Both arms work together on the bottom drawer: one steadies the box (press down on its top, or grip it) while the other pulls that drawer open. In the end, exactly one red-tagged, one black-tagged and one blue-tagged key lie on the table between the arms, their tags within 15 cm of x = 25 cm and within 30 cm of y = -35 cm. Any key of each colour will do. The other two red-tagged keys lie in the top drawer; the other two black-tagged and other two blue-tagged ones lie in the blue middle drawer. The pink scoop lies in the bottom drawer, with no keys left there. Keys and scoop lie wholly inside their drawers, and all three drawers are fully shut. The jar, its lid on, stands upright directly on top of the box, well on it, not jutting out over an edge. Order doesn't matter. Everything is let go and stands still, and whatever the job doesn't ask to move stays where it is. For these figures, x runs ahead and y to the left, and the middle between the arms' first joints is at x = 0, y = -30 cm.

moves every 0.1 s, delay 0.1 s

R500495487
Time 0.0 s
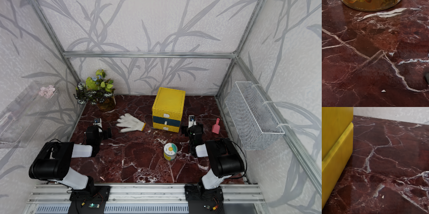C551 R556700382506533594599484499092 L405710375485551585599505514091

R500490473
R497483454499498500500
R494476445498497500500
R487481440490492499500
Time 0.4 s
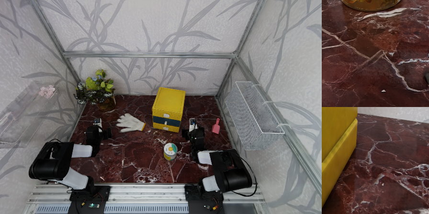C551 R555696373503533594599485502092 L405710375485551585599505514091

R481492438480488497500
R474509436469483494500
R469519435461479492500
R467518435459477492500
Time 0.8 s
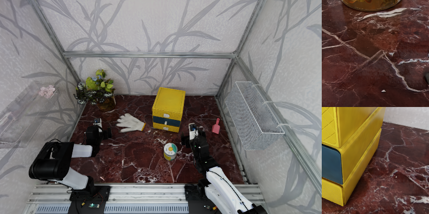C551 R546683354487541590597484521092 L405710375485551585599505514091

R468518432459476492500
R469514432461476492500
R470508433464477493500
R476505443469481494500
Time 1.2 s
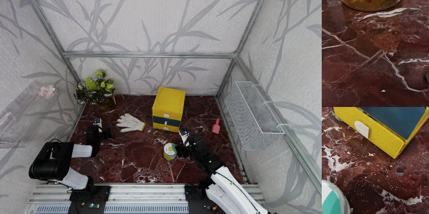C551 R534685338471567568587489548092 L405710375485551585599505514091

R483503452474485495500
R494502469483492497500
R499500482490497499500
R501497491495499500500
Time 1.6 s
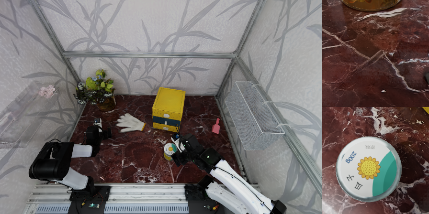C551 R529687325467583544577498563092 L405710375485551585599505514091

R500494495
R499493498
R498492499
R498493500
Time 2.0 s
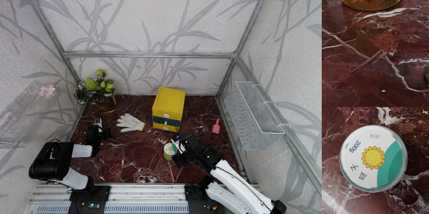C551 R529687324466584542577499564092 L405710375485551585599505514091

R499496500
hold
hold
hold
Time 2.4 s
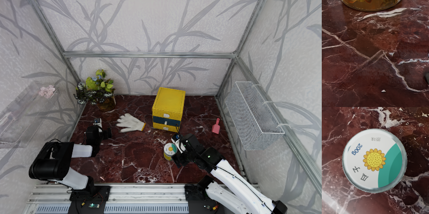C551 R529686324466584542577500563092 L405710375485551585599505514091

hold
R497511502506500505500
R495523503512500509500
R491538507515499512500
R487539514518499514500
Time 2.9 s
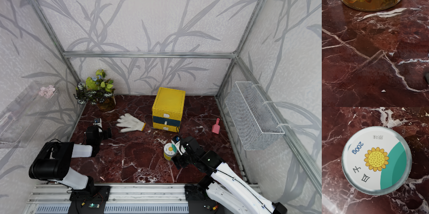C551 R528691323462581545577500564092 L405710375485551585599505514091

R480530525517500513500
R475524531514500511500
R473514534512500510500
R474512534511500509500
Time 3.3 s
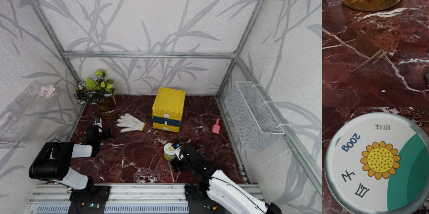C551 R524706328456573552576500564092 L405710375485551585599505514091

R477509530510500508500
R480506526509500507500
R486499520509500506500
R492496513508500505500
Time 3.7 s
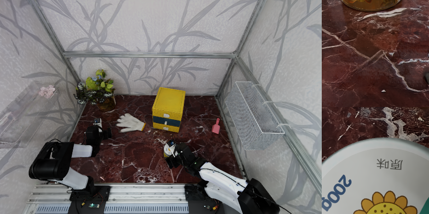C551 R519712334455572553576500565092 L405710375485551585599505514091

R496494507507500505500
R499499503504501503500
R501502501
R502503500
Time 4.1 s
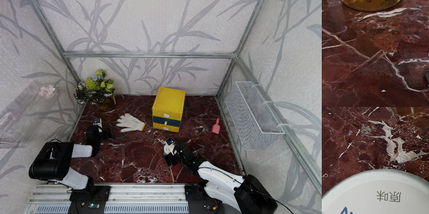C551 R517710336452568556576500565092 L405710375485551585599505514091

R503503500501501500460
R502501500501500500460
R500500500501500500460
R500500500501500500460
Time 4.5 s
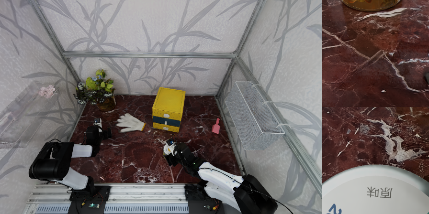C551 R517711336452567557576500564078 L405710375485551585599505514091

R500500500500500500460
hold
hold
R500491500
R500483500
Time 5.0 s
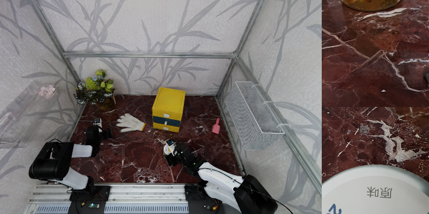C551 R517711336452567557576500564078 L405710375485551585599505514091

R500477500
R498471503
R496473506
R495478506503500502490
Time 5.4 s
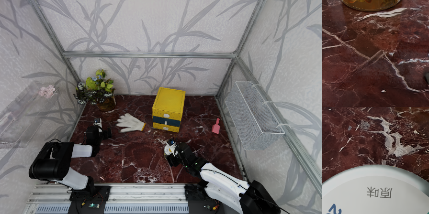C551 R519708334453569556576500564078 L405710375485551585599505514091

R496484505
R496485505
R495484507503500502490
R494483507503500503490
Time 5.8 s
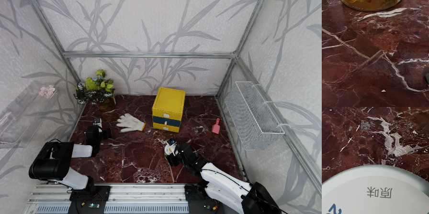C551 R519707334454569555576500564078 L405710375485551585599505514091

R494484507503500503490
R495488506503500502490
R498494503
R499498501
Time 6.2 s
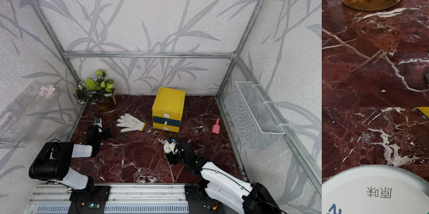C551 R518704336453567557576500564078 L405710375485551585599505514091

R500498501
hold
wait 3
R499483507 L509491494
R499467513 L518482487
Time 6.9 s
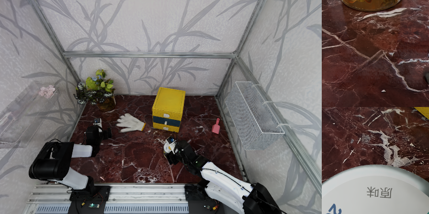C551 R518703336452567557576500564079 L406710375485552584599505514091

R499447520 L532468479
R501441522 L537461473
R503445518496497497490 L542468470498498499500
R504451515494497495490 L542475471496497499500
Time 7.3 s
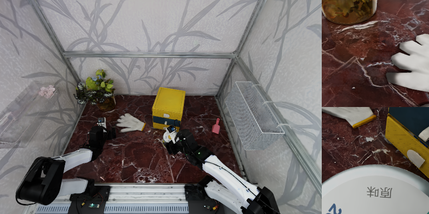C551 R516678346451561562578499563078 L422696369492547588600503507091

R504455513492496495490 L544479475497498500500
R503455512492496495490 L545479478498498500500
R503456517492496495490 L546478482500498500468
R502458521493496495490 L546476485502498499468
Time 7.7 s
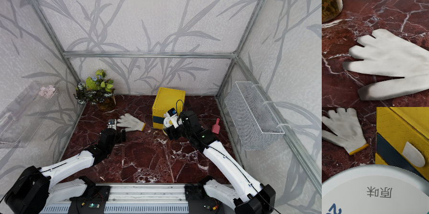C551 R516659354451561562578498563078 L439691362499549587600503500084

R502469534493496496490 L548476487503498499483
R501480544492496496490 L548478487503499499500
R500497554492496496490 L550477488504499499500
R498508559492495497490 L550475488504499499500
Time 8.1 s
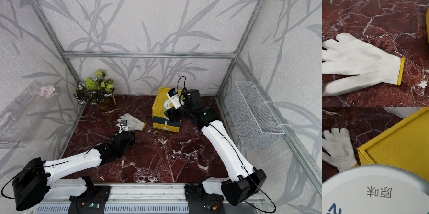C551 R517642369452562562577497563078 L460684357506548588600501493060

R497515560493495498490 L551474489504500499500
R497514562494495499490 L552474489504501499500
R496512563496495499490 L552475489505501500500
R496511563497495500490 L553476488505502500500
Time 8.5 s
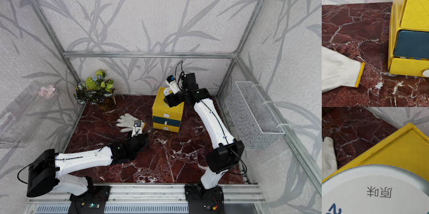C551 R516643392453565559577498564078 L480677352513545589599500486060

R497520549496496500490 L552477489504502500500
R498530535495496500490 L551476489504502500500
R498539514493496500490 L542478492504501500500
R497539504494496500490 L534483493504501501500
